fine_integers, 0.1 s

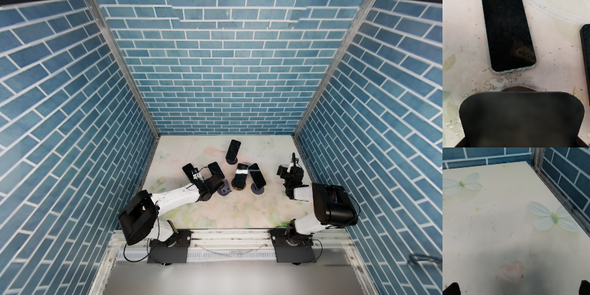R 372 -387 82, 86 -31 -42, -31 -95 6, 93. L 253 170 91, 60 27 -76, 43 -90 2, 68. Camera -115 51 871, 64 -1 -77, -1 -100 0
37176,-38670,8193,24480,-3439,15560,9320,25337,16972,9093,-27525,-6349,-10337,6772

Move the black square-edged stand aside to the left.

37191,-38673,8220,24472,-3445,15573,9320,25039,22438,11587,-28171,-4496,-10485,5385
